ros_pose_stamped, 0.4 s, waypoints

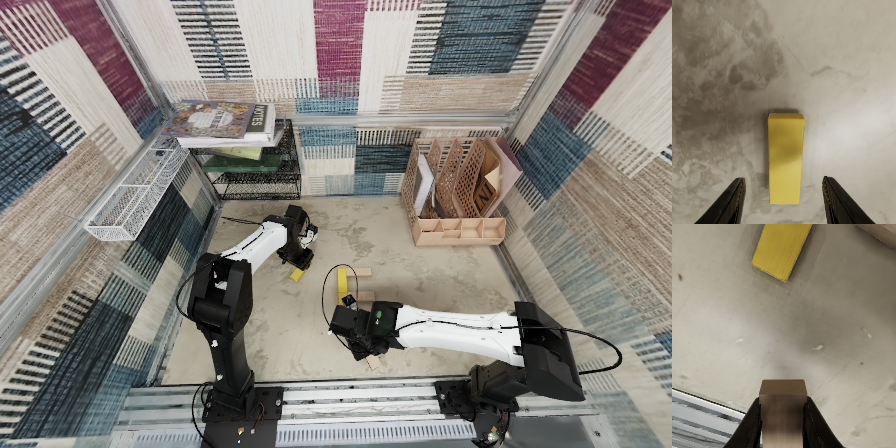R 128 -14 66, 15 6 -99, 43 -90 1, 28. L 392 179 53, 13 -9 -99, -55 -83 0, 57. Camera -43 58 797, 63 -1 -78, -3 -100 -1
right_pose: {position: {x: 0.1275, y: -0.0143, z: 0.0655}, orientation: {x: -0.972, y: -0.220, z: -0.079, w: 0.014}}
right_gripper: {position: 0.0283}
left_pose: {position: {x: 0.3915, y: 0.1789, z: 0.0532}, orientation: {x: 0.955, y: -0.287, z: 0.075, w: 0.023}}
left_gripper: {position: 0.0572}

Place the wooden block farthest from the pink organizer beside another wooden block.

right_pose: {position: {x: 0.2125, y: -0.0505, z: 0.0742}, orientation: {x: -0.996, y: -0.039, z: -0.082, w: 0.002}}
right_gripper: {position: 0.0178}
left_pose: {position: {x: 0.3917, y: 0.1788, z: 0.0533}, orientation: {x: 0.955, y: -0.287, z: 0.075, w: 0.023}}
left_gripper: {position: 0.0575}
